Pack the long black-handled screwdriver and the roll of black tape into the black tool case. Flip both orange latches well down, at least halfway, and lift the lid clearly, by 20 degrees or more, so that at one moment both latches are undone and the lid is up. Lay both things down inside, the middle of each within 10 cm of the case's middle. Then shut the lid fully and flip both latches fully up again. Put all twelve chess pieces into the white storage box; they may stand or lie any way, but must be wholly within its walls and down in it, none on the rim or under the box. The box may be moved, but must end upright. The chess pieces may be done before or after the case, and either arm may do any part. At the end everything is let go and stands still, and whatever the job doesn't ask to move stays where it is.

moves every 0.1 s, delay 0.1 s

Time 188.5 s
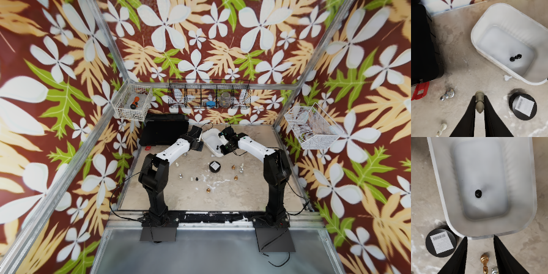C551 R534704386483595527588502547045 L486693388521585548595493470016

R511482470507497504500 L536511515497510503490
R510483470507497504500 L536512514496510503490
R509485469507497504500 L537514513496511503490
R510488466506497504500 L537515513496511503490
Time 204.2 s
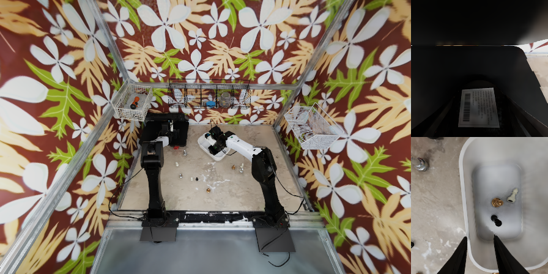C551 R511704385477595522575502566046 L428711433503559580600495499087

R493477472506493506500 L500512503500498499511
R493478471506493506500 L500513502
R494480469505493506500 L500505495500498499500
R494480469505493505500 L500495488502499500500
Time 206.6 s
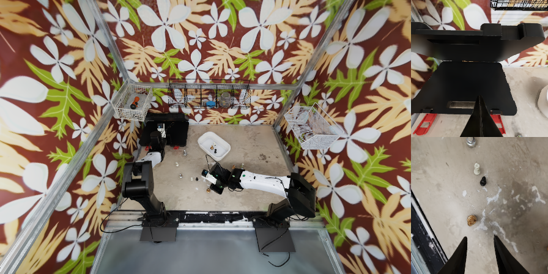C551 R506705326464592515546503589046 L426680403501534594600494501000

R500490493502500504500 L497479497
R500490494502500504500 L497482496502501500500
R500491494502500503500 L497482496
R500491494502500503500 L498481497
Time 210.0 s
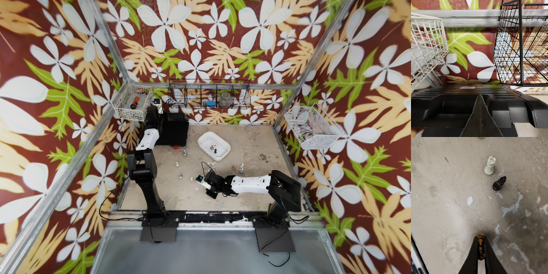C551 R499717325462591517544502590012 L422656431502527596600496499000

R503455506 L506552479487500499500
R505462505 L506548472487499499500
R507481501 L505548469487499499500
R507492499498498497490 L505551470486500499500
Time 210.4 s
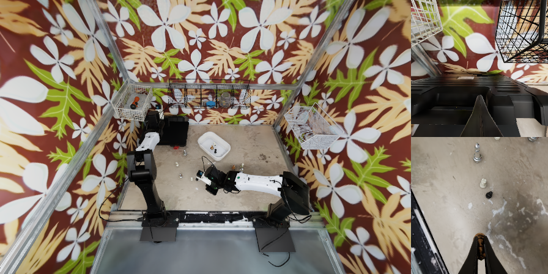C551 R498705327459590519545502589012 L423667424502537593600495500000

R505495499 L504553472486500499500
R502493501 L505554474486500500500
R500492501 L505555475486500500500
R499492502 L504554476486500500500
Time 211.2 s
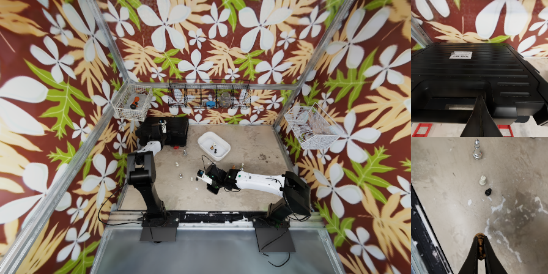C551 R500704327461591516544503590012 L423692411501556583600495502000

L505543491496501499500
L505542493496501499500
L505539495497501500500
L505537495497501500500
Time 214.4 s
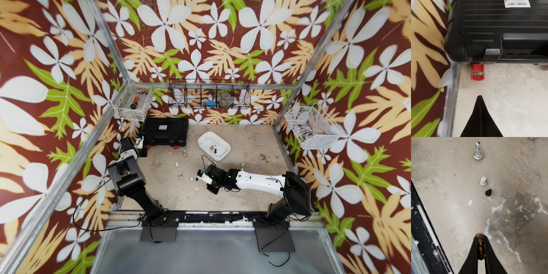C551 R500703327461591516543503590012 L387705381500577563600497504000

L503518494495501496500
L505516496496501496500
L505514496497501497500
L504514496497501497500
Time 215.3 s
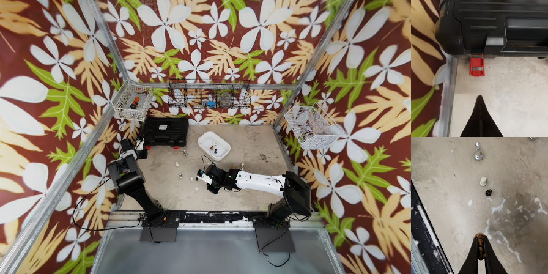C551 R500703327461591516543503590012 L387709379503580560600494503000

hold
hold
hold
R501493511501503500490 L497510506
R501485522501505500490 L494521511
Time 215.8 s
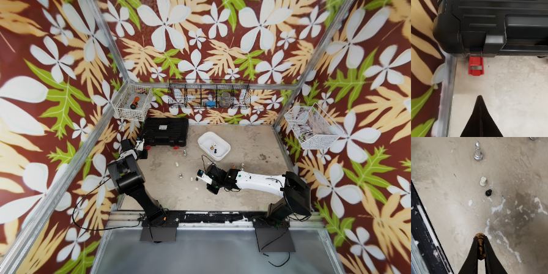C551 R499703327460590517544503590012 L387710379503580560600494503000

R503482534501508500490 L493525514
R505486538500508499490 L493521517
R508497537498508496490 L493511518504500503500
R509505536497507495490 L493505521506500504500
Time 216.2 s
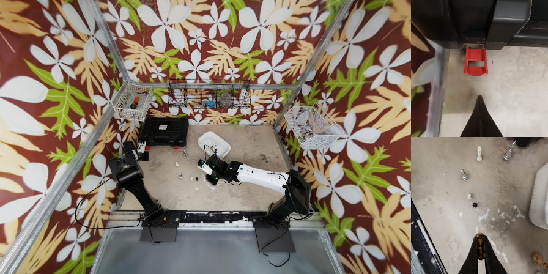C551 R499693342458587524553502585012 L386720381506583556600491503000

R509509537497507495490 L495501525505500503500
R508510538497507496490 L496499529504500503500
R507510538497506497490 L498495528504499503500
R505510538497506497490 L500493523503499502500
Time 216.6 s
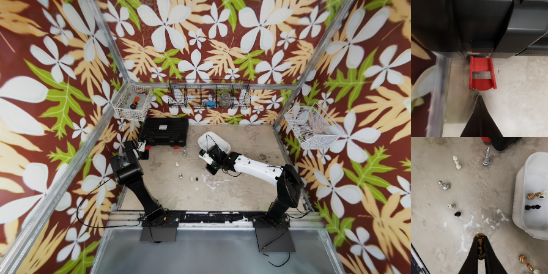C551 R501693357461588529562501579012 L385721387505581559600492502000

R505510538497506497490 L499489516
R504511538497506498490 L497485512
R504512537497506498490 L498484511
R505513537497506498490 L499482511
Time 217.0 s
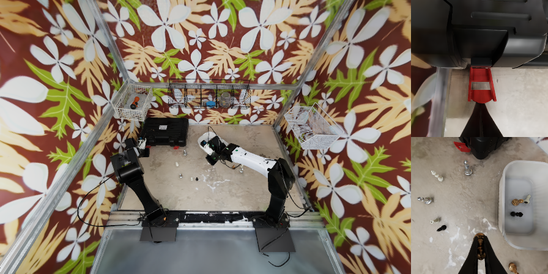C551 R502692372463587533569501573012 L385719389505580559600492503000

R504512537497506498490 L500481512
R504513537496506498490 L500480513
R504513538496507498490 L500480514
R505514538496507498490 L500480516
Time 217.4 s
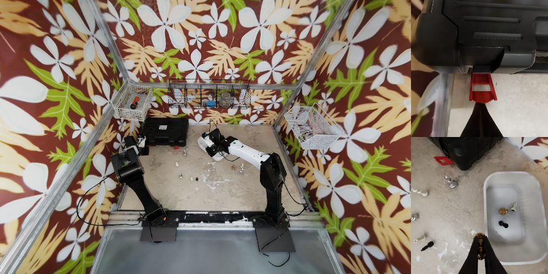C551 R503691387465586538574501567012 L384716391505580559600492503000

R506516537495508498490 L500482516
R506517536495509498490 L501485516
R506518536495509497490 L501490516
R507520536495508497490 L502494516
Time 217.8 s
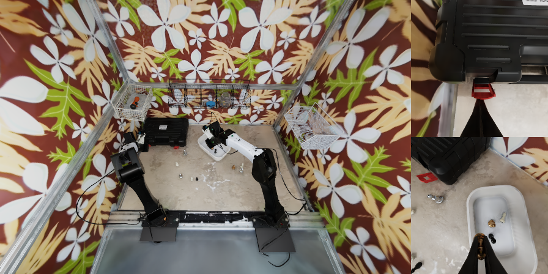C551 R503691402467585541579502561012 L384711396504579561600493502000

R506527534494508497490 L502497515
R507535531494509497490 L502498514
R506548522493506496490 L501498512
R503558513493504496490 L501498511
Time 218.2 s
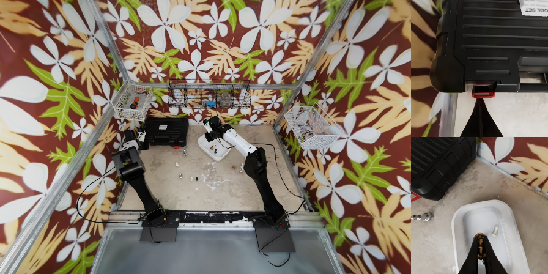C551 R504695415469584544584503554012 L384710399504580560600493503000

R501558506493502496490 L501499511
R499553505495501497490 L501499511
R498536504 L501499510
R498521503 L501498510
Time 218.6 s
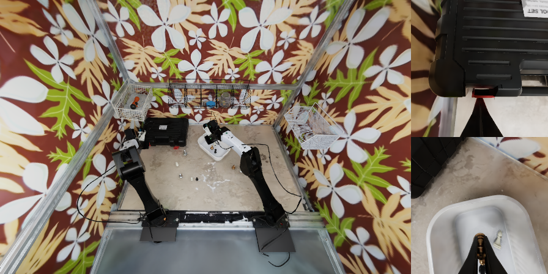C551 R504709417472587540584503554012 L384711400504581559600492503000

R499513502500501500529 L502497510
R501513501499501499529 L502496510
R502514500498501499522 L502496510
R502515498 L502496510
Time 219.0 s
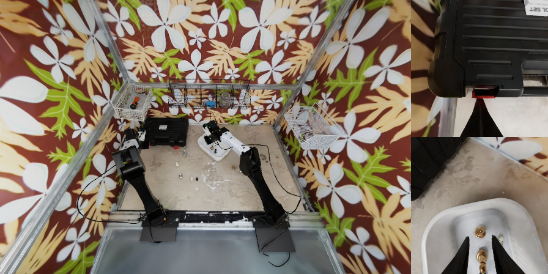C551 R503708418471586541584503554039 L384711400504581558600492504000

R502515498 L502496509
R502514498 L501496509503501502500
R502512498 L502493499502502501500
R501508498 L502490489
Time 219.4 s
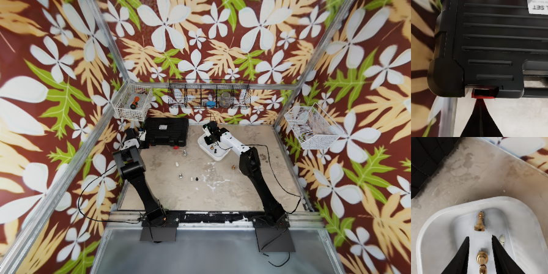C551 R503711418472587540585503553039 L384711400503582558600494505000

R502489496499502499500 L508489481501503501540
R504472495500503499500 L514487473500504501540
R507458492500505499507 L519484470499504501531
R509445490500505500507 L521482471499504501507
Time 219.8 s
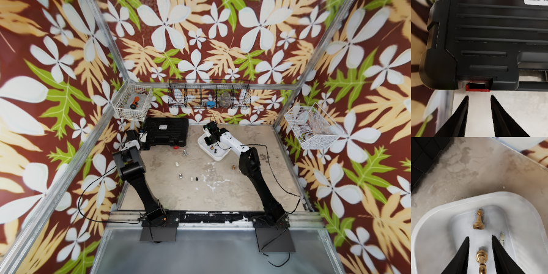C551 R505709417475588539587502550044 L388710395504582558600494503044

R508448490500505501500 L517486476499503501500
R513453483501505501500 L520491474497503501500
R517460477501505501500 L523494471497502501500
R523464471502505501500 L527495467496502501500
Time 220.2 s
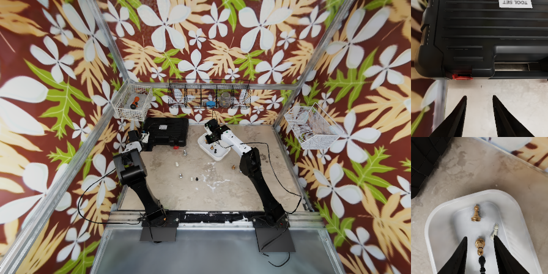C551 R511706411480591535589502545045 L396708391506582557600493499045

R521462476506504503500 L528492467496501501500
R522465476507505504500 L525491469496500501500
R523467477508507505500 L525493468496500501500
R524469477507508505500 L525496466495499501500
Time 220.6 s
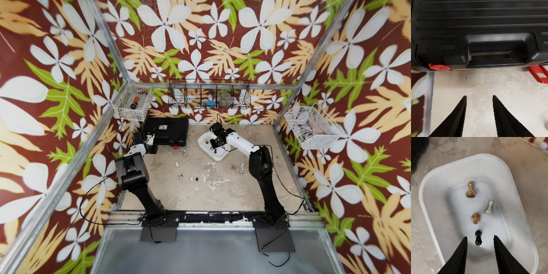C551 R519704401483592535591501541045 L405706387507582556600494495045

R525470477507508504500 L525498464495499501500
R525470477507508504500 L525498465494499501500
R526472475507507504500 L524499465494499501500
R527474474506507504500 L524499464494498500500
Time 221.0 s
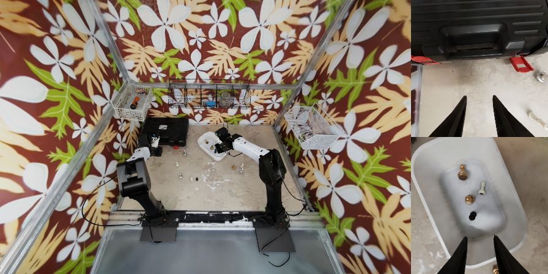C551 R527702390485592537594501535045 L414704381508583555600495492045

R528475474506507503500 L524502461493498500500
R529477474505508503500 L523502461492498500500
R529479473505508502500 L523502461492498501500
R530481472505508502500 L523503461492498501500
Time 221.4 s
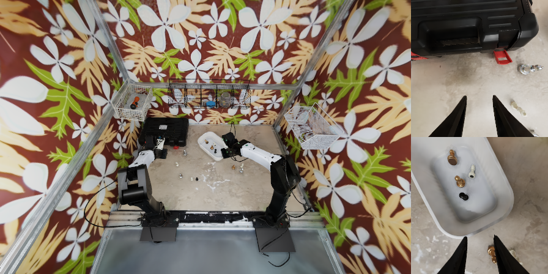C551 R539700378488591538596502528045 L426702375510584553599495490045

R530482472504508502500 L523505460492498501500
R531484472504508502500 L522505460492498501500
R531486472504508502500 L520506460492497501500
R531491470503508501500 L518506461492497501500
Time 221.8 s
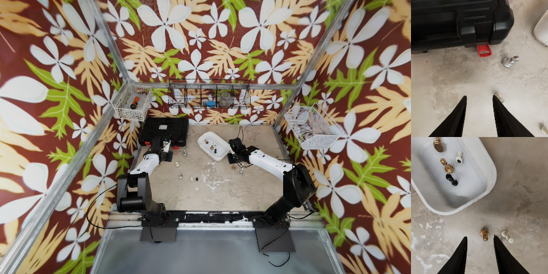C551 R548700369490591539598502521045 L435702369511585552599495487045

R529494471503507501500 L515506463492497501500
R520493481503505501500 L506507469492496502500
R518495484503505501500 L501508471492496502500
R516496486503505501500 L499509473492496502500
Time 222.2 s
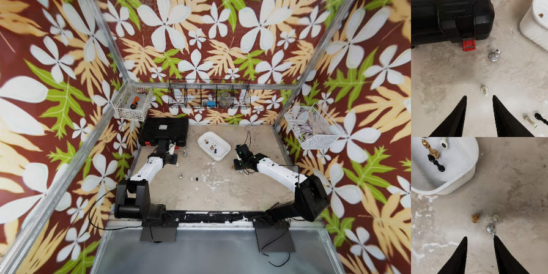C551 R555701361492591540599502516045 L442701365513586550599493486045

R517498484503505501500 L499508473493497502500
R514495488503504501500 L498507474494497502500
R512494492504503501500 L496507475494497503500
R510494494504503501500 L495508476494497503500
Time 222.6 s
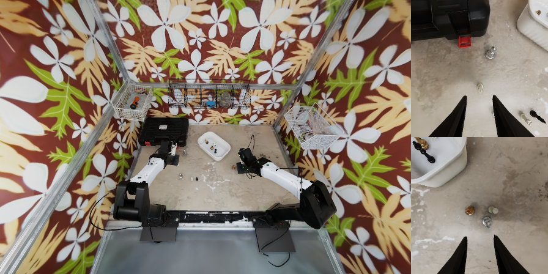C551 R560703356494592540599502512045 L444701363513586549599493487045

R509495493503502501500 L494508477494497503500
R507495495503502501500 L493509477494497503500
R507494495503502501500 L493508478494497502500
R507495495503502501500 L494508478494498502500
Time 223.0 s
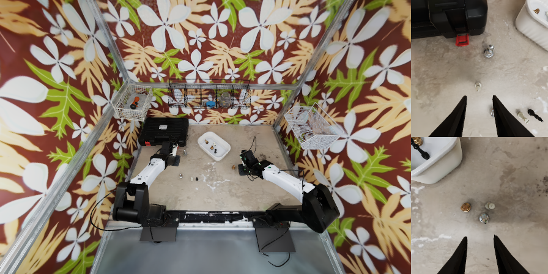C551 R562704354494592540599502510045 L446701362512586549599493487045

R507494496504502501500 L493508479494498503500
R505493498504502501500 L493507479494498503500
R503492500504501501500 L491507480495498503500
R502491501503501501500 L490507481495498503500
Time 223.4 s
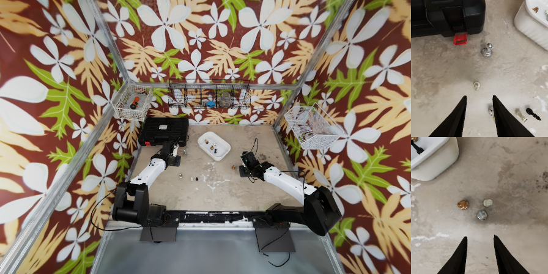C551 R563705352495592540600502509045 L446701361513587548599493487045

R502491501503500500500 L490507481495498503500
R502491501503500500500 L490507481495498503500
R502493500 L491506484495498502500
R502496500 L494505490497499501500
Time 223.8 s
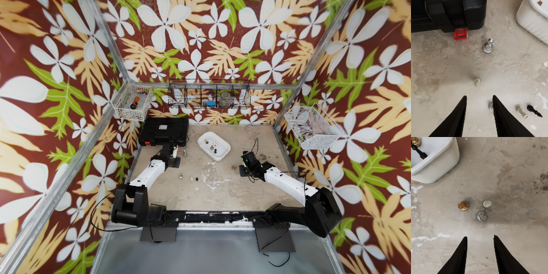C551 R563703353494590542600502509045 L445702358511588546599494487045

R502499499 L496503495
R501500499 L497502497
R501501498 L498500500
L499499501
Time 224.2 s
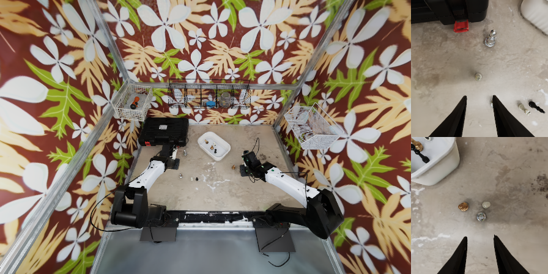C551 R564702353495590543600502508045 L444703356510589544599494489045

hold
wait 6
L501499502
R501510508500501500500 L501508507
R502521517 L501516512
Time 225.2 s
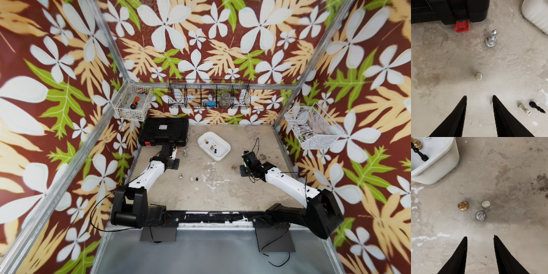C551 R564703353495590543600502509045 L444703357510589545599495489045

R502532524 L501526517
R499538527 L501533519
R494532525502499503500 L502532520
R491525524504499504500 L502529522
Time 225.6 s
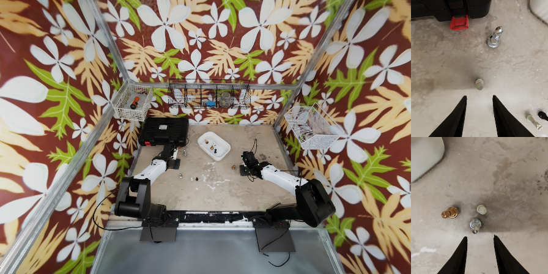C551 R567714358499592539600499506045 L444711360510590543599495489045

R491513518504499504460 L502523520
R492506513503499504460 L502520517
R493502508502499503475 L502513511501500500460
R495503506501499502489 L501508507501500500460
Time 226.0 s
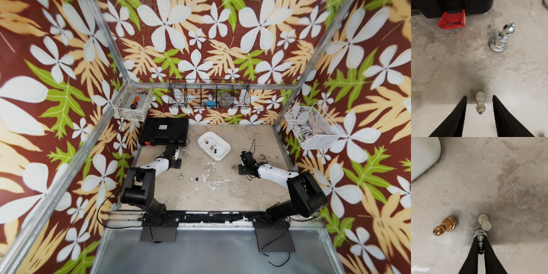C551 R565717361497591542600500506012 L445717365510589544599495489025

R495503504500499502489 L501505504500500501476
R495504503500499502489 L501505502499500500490
R496503503 L501506500499500500490
R497502502 L501506500498500500490
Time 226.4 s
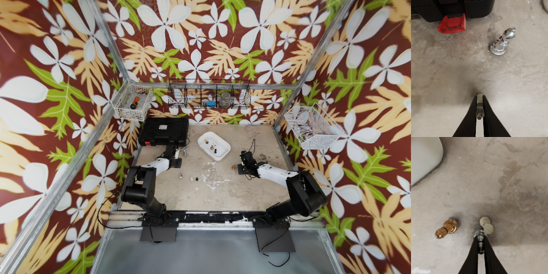C551 R565717362496590543600502507012 L445717366510589545599495489011

R499487498 L501505500
R500472495 L501504499
R501470495 L501504499
R501461496 L503487497
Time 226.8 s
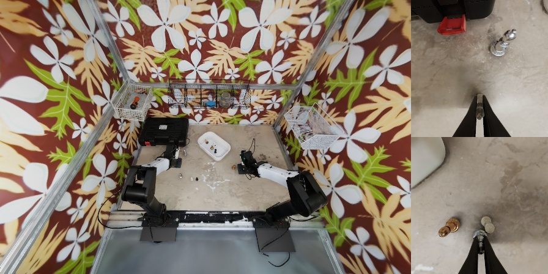C551 R564713362495591542600502507012 L445718367510588546599495489011

R502460494 L505470497
R502470493 L505465497
R502480495 L505464499
R503491495 L504471497
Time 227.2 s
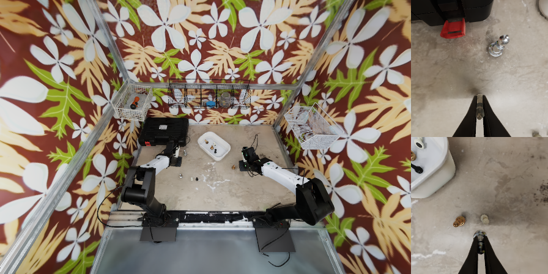C551 R564705362494590543600503507012 L446712367510589544599495488011

R502493496 L502478496
R501492498 L502480497
R500491499 L502477500503498500490
R500491501 L503475502504499500490
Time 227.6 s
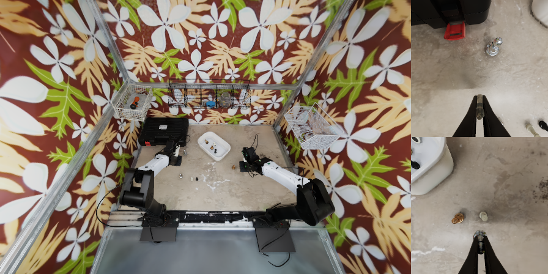C551 R565705360496591541600502507012 L446710365510591541599495488011

R500492502 L503475503504499500490
R500495502 L502478503504499499490
L501482503504498499490
L501484502504498499490
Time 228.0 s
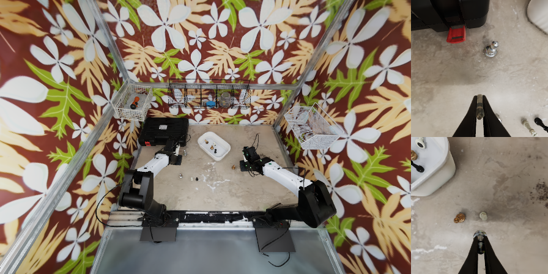C551 R565703361495591542600502507012 L446707365509591541599495488011

L501484502504499499490
L501484502504499499490
L501484502504499499490
L501486503503499499490
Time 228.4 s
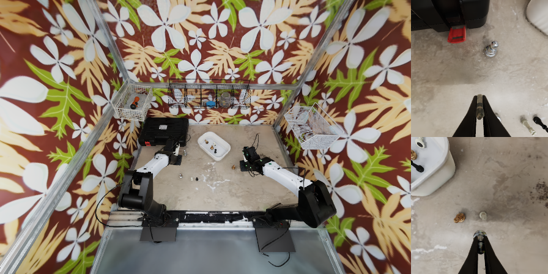C551 R565703361495591542600502507012 L446705365510590543599495488011

L501491503
L501497502
hold
hold
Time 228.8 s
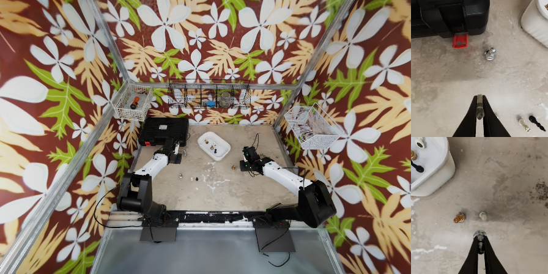C551 R565703361495591542600502507012 L447703366510589544599494489011

hold
hold
L512493506501503500490
L524486511501505500490
L531482515501506500490
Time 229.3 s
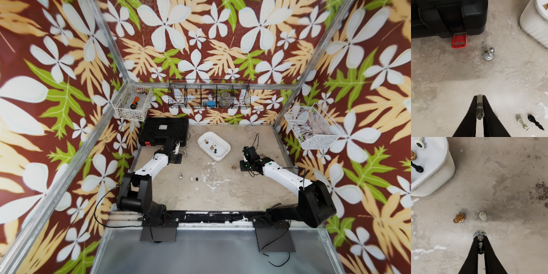C551 R565703361495591542600502507012 L450701367511588545599495486011

L533488516500507500490
L533497513498506501490
L534501512497507501490
L536503514497507501490
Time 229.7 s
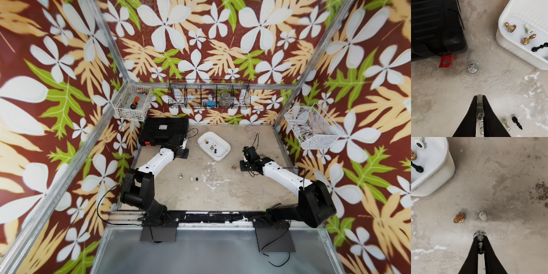C551 R565703361495591542600502507012 L464695374517587546597494476011

L536504517498507501490
L537507517498506501490
L537509517498506501490
L537509517499506501490
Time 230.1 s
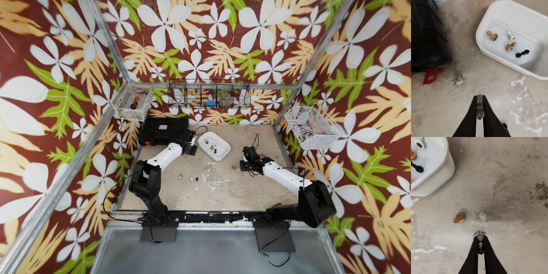C551 R565703361495591542600502507012 L477694380521587545594494467011

L537508518499506501490
L537508518499507501490
L538508518499507501490
L538510518499507501490
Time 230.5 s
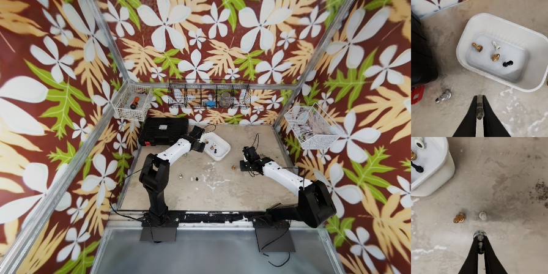C551 R565703361495591542600502507012 L489693386524586545592494461011

L538511517499508501490
L538512517499509501490
L538512516498509502490
L539513516498510502490
